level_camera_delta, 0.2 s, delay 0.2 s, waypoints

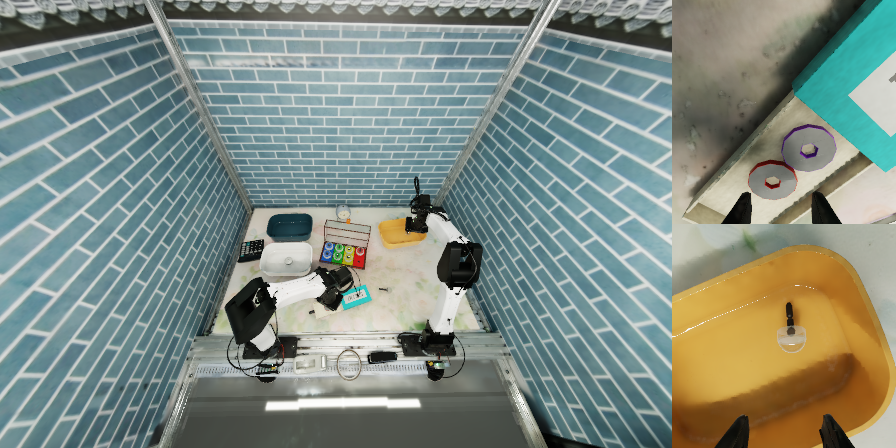R 392 777 605, 10 91 39, 98 -2 -19, 44. L -19 849 261, 5 100 2, 86 -4 -51, 36. Camera 891, 1 77 63, 100 -1 0

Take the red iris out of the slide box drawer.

R504521521504495502501 L489498492497499506501
